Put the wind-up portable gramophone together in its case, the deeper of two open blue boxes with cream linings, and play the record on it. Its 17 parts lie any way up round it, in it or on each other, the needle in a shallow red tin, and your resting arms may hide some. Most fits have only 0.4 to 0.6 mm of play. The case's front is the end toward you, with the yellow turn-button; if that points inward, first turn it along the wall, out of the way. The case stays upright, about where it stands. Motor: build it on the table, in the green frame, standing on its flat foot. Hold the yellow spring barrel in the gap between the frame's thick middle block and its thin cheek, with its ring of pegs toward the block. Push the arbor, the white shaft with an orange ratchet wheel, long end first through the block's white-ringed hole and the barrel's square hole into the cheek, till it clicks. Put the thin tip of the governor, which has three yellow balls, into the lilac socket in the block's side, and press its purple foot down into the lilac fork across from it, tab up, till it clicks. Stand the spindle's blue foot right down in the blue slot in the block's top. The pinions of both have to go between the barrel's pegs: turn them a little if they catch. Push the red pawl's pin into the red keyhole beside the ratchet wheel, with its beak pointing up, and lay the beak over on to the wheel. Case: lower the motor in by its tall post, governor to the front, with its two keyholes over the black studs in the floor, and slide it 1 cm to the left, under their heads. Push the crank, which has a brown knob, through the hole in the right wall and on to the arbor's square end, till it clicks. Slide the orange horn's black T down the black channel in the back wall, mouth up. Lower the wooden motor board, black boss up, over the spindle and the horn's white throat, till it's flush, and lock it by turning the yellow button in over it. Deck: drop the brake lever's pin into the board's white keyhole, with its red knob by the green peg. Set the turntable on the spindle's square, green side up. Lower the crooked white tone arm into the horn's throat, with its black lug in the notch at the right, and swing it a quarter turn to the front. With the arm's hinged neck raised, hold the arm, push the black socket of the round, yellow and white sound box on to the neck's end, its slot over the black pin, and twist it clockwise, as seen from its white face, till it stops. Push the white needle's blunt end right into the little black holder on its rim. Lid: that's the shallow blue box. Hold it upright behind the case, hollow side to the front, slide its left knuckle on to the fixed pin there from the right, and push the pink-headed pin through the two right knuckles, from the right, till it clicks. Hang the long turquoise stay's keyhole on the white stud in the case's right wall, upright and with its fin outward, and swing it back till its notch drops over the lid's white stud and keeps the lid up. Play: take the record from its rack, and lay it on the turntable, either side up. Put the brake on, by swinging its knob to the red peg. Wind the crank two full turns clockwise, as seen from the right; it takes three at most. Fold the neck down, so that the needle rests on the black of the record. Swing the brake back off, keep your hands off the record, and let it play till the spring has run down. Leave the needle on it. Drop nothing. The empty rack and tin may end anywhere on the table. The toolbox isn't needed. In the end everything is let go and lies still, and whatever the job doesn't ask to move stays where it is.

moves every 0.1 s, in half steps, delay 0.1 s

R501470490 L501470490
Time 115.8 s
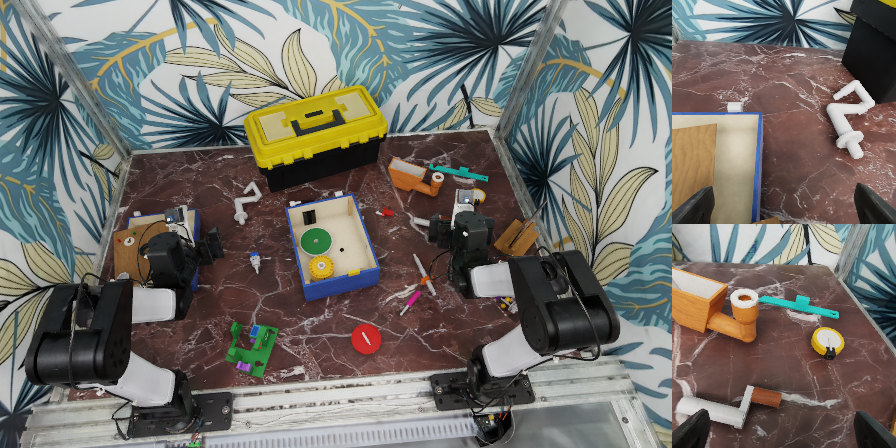C556 R571699395514542590599488490095 L415699382495543590599490510094

R502440480 L502440480
R491390483490496501500 L505390482488502499500
R479360492478492504500 L509360493476502500500
R463358487451486506500 L515360485448504500500
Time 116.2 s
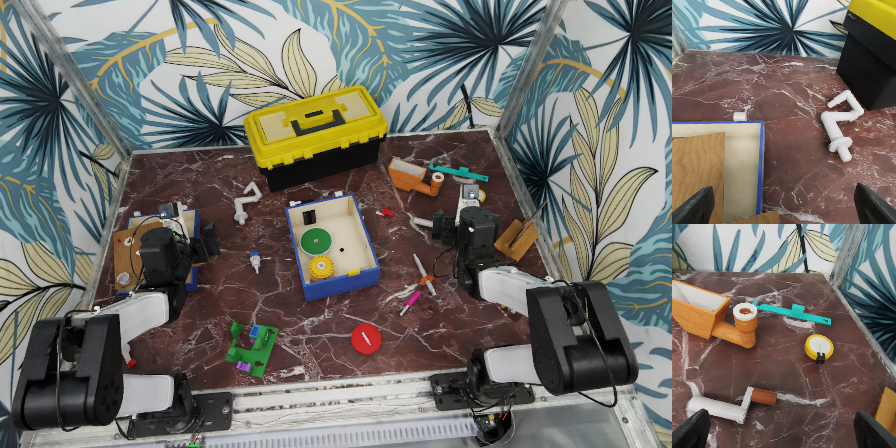C556 R571687394513541590599489490095 L415687381495543590599490510094

R451388462427480510500 L521392460422504500500
R455430410409480510500 L524436408404506498500
R463454370403482510500 L521456367398504500500
R473470337405486508500 L516462335402504502500
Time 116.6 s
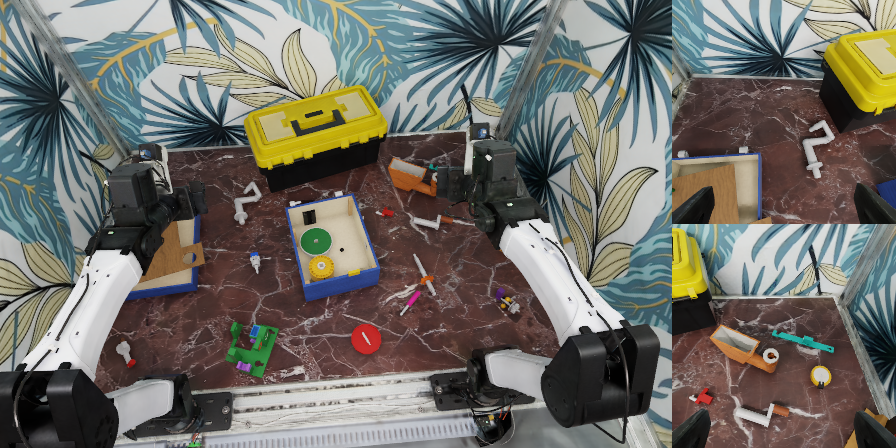C556 R565656395504556582600493501095 L418657383498558582599491508094

R481468322411488509500 L515458315407502502500
R491484339427492506500 L508480330424502502500
R497494363442496503500 L504502358438500503500
R498514405458498502500 L498524400452500502500
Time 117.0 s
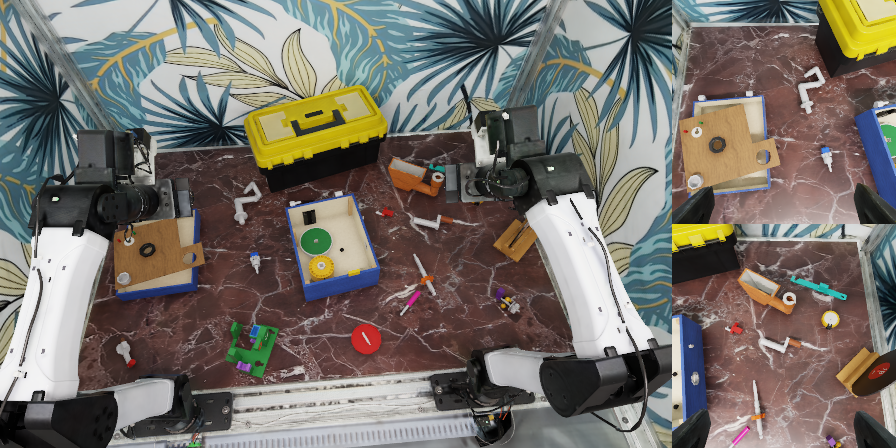C556 R562646377497580561600498508095 L421644365500580560600494508094

R497518442470498501500 L499522438468500501500
R497512468482500502500 L499512466482500502500
R495502484492500501500 L500502480490500501500
R497494490 L499498488
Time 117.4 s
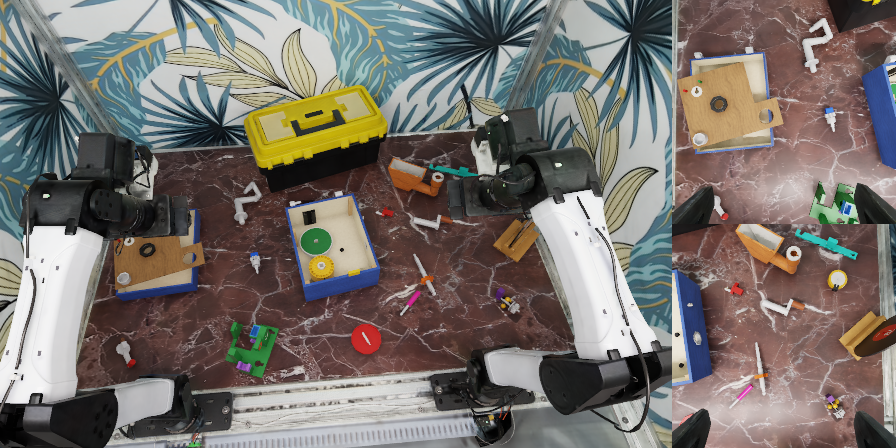C556 R562648368497588548600499509095 L421647356500589546600496508094

R497492494 L499494492
R496492496 L499496494
R496494496 L500496496
R498496498 L500500498
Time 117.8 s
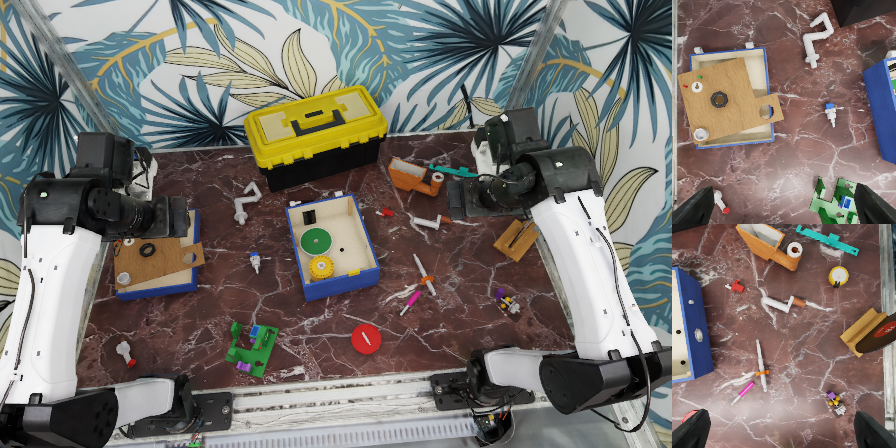C556 R562648368496588547600499509095 L421647355500589545600496508094

hold
hold
hold
R485506509496484498500
R470514518492470495500
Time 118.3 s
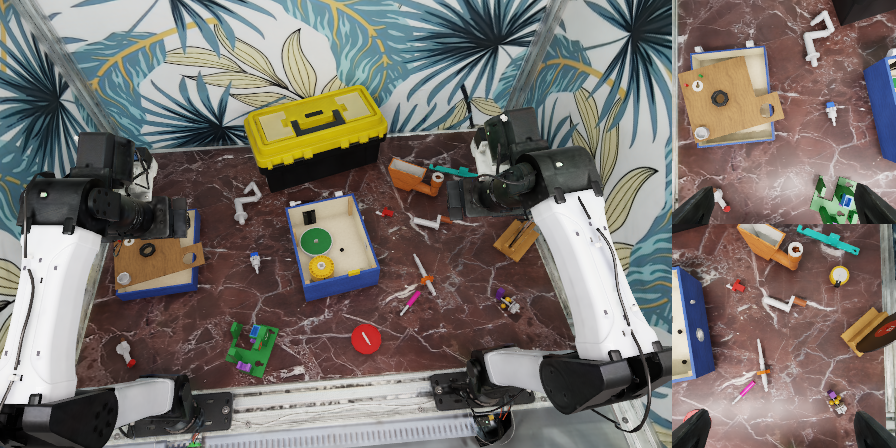C556 R561648367496588547600500509095 L421647355500590544600496508094

R445530530487446491500
R429546536483428487500
R417554535483414487500
R415552535487410487500
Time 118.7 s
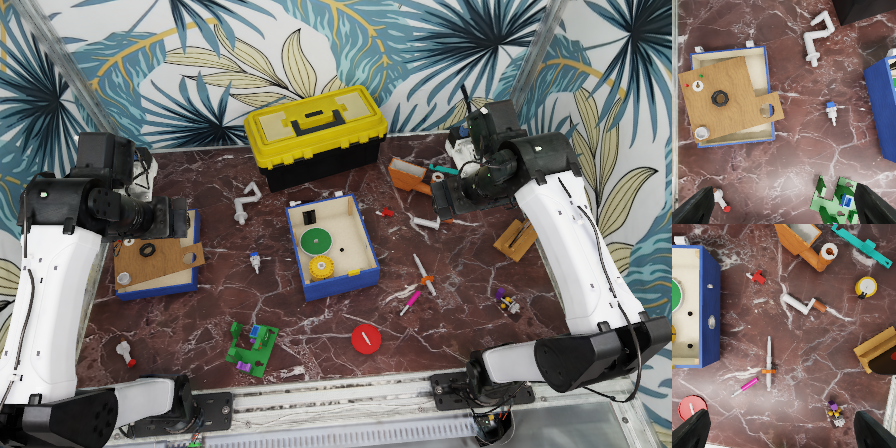C556 R553652371489592539595498532095 L421647355499590544600496508094

R411550531491406491486
R409550531492404495486
R407554526492404497492
R404558522494402500500
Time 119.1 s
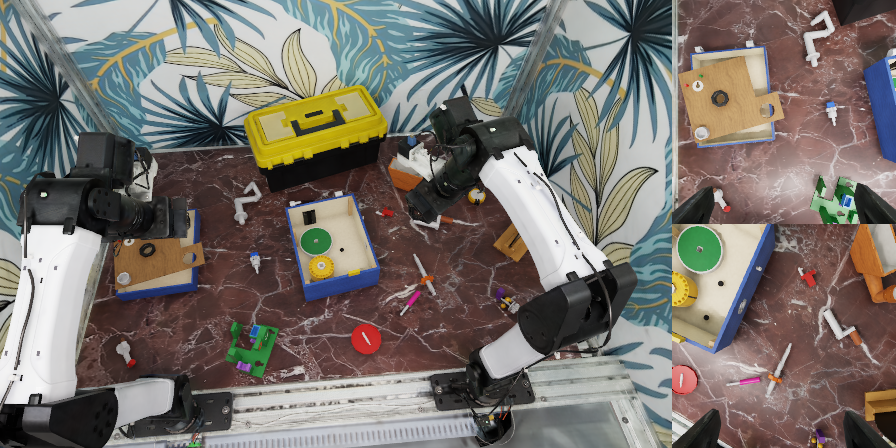C556 R540661375479595523572499570081 L421647355499590544600496508094

R403562514494402503500
R403564508495402508500
R404566502495402510500
R404570496495402512500
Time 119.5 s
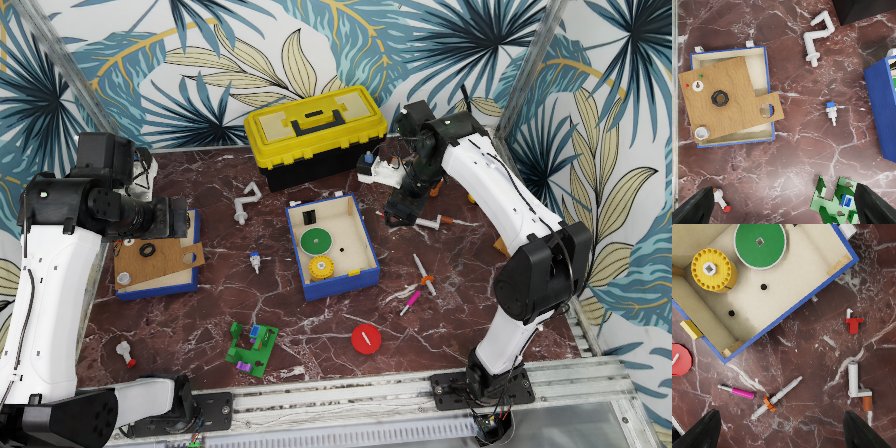C556 R525670377472596507533503594081 L421647355499590544600496508094

R403572488495402516500
R405576482494404520500
R406578476494404522500
R406578470494404526500
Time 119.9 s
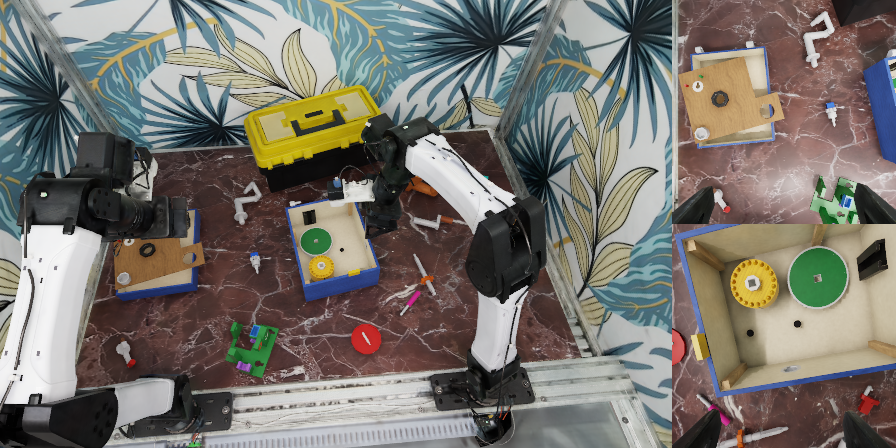C556 R511681375468594489487507599081 L421647355499589545600496508094

R409582462494406530500
R411584456493406532500
R431570458492422527500
R447554465494438526500
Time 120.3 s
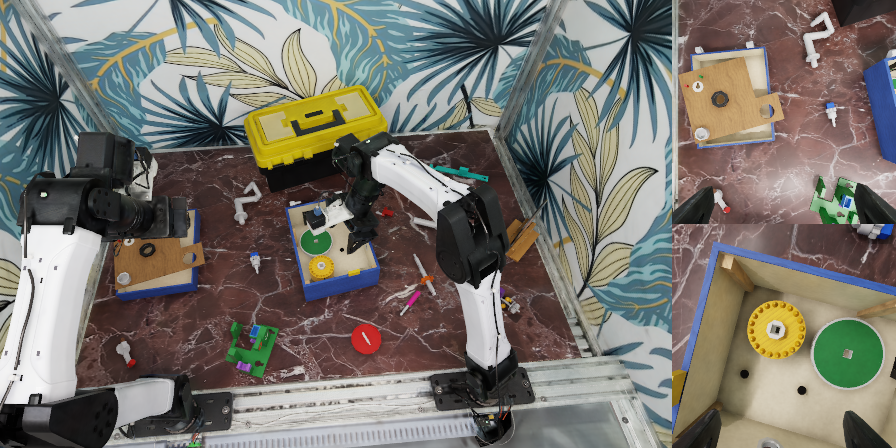C556 R497694370466590472445505583081 L421647355499589545600496508094

R472530474493460517500
R488516481493476511500
R495510486493488507500
R499514484490492503500
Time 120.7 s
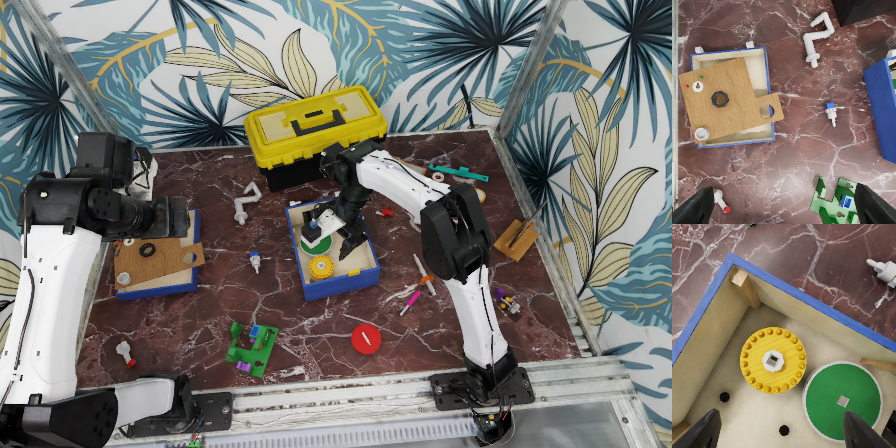C556 R493697368465587467430499571081 L421647355499589545600496508094

R501516482490494501500
R501516482488494501500
R503516484490496499500
R505514486490498497500
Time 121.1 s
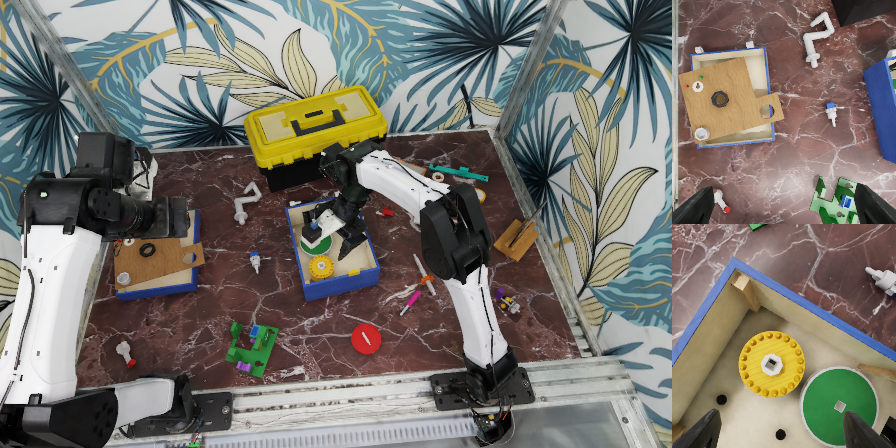C556 R492697368463586465428498570081 L421647355499589545600496508094

R507508489492500497500
R507504491
R504502494
R504502496
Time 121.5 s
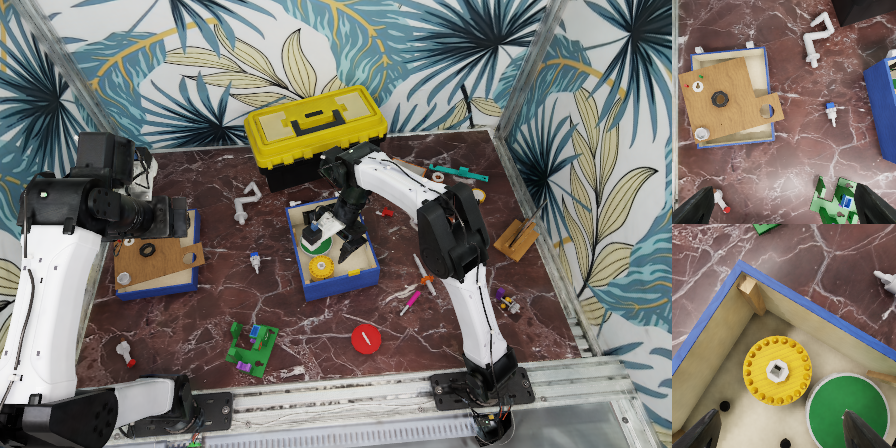C556 R492698367464585462428500569081 L421647355499589545600496508094

hold
hold
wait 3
R493518491
R487532485
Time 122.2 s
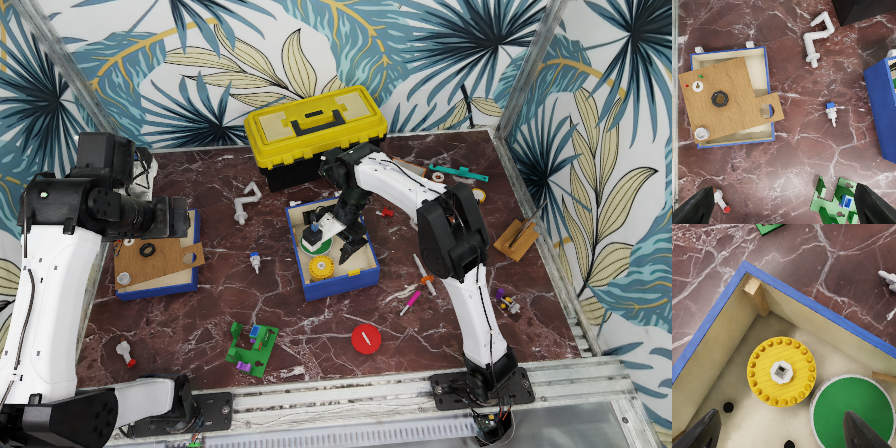C556 R493699366465585461428501569081 L421647355499590545600496508094

R479538482504500498500
R474522494508500503500
R472516500510502505500
R477514506510504505500
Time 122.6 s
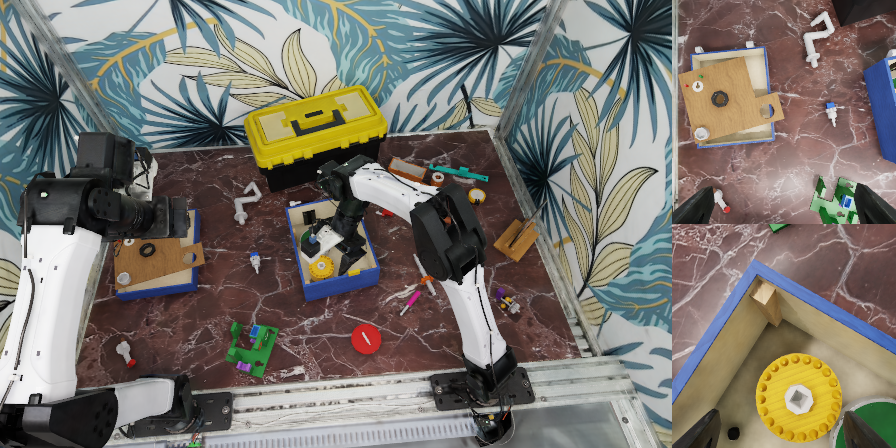C556 R492705361467585459427505568081 L421647355499590545600496508094

R480514504508504503500
R480510504508502505500
R482504504508502503500
R484506505508502503500
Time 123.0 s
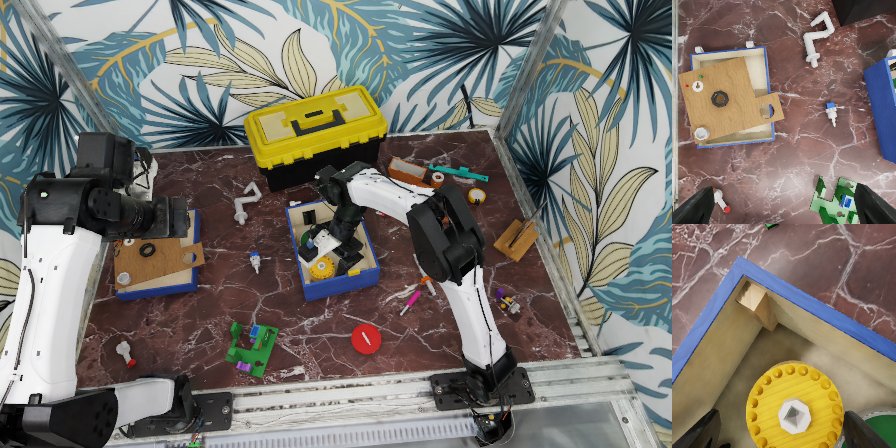C556 R490708361467585459428504569081 L421647355499590545600496508094

R482506504508502503500
R482510502508502503500
R484508505508500503500
R486504505506500502500
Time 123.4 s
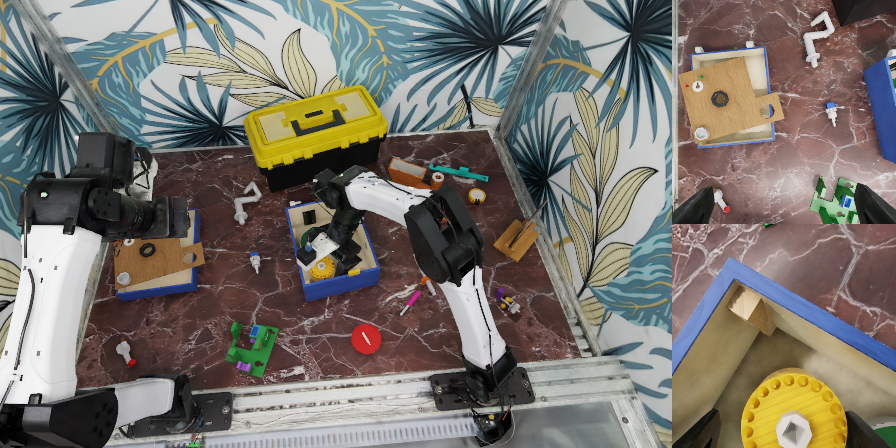C556 R489710360466585460428504569081 L421647355499590545600496508094

R488502505506500502500
R490502505
R490500505
R492500505
